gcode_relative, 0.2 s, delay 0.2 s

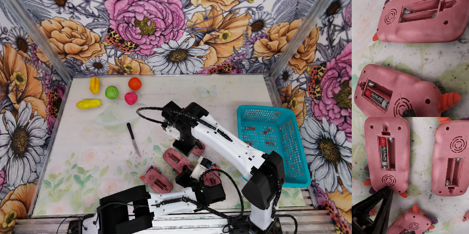R 273 -52 140, -3 -3 -100, 77 -64 -1, 0. L 221 -49 35, 80 13 -59, -31 -75 -58, 0. Camera 31 6 843, 48 -2 -88, -3 -100 1

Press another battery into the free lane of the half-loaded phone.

T1 G91 G1 X2.8 Y-29.2 Z0.1 A-0.5 B0.6 C2.3 S0.0
